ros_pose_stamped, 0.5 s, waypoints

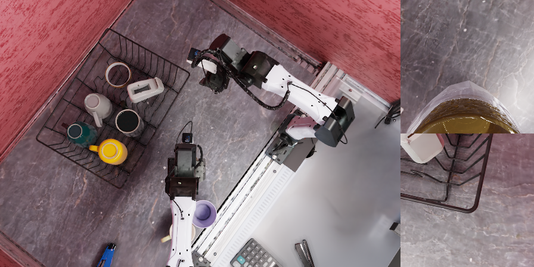R 339 -268 213, 54 18 -82, 34 -94 1, 74. L 222 -11 111, 19 -27 -94, -82 -58 0, 72. Camera 138 38 1352, 9 -12 -99, -80 -60 0
right_pose: {position: {x: 0.3386, y: -0.2679, z: 0.2125}, orientation: {x: -0.940, y: -0.165, z: -0.295, w: 0.046}}
right_gripper: {position: 0.0743}
left_pose: {position: {x: 0.2225, y: -0.0107, z: 0.1114}, orientation: {x: 0.875, y: -0.454, z: 0.149, w: 0.078}}
left_gripper: {position: 0.0722}

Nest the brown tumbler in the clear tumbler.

right_pose: {position: {x: 0.3387, y: -0.2679, z: 0.2126}, orientation: {x: -0.940, y: -0.165, z: -0.295, w: 0.046}}
right_gripper: {position: 0.0756}
left_pose: {position: {x: 0.2212, y: -0.0070, z: 0.1295}, orientation: {x: 0.874, y: -0.454, z: 0.154, w: 0.080}}
left_gripper: {position: 0.0943}
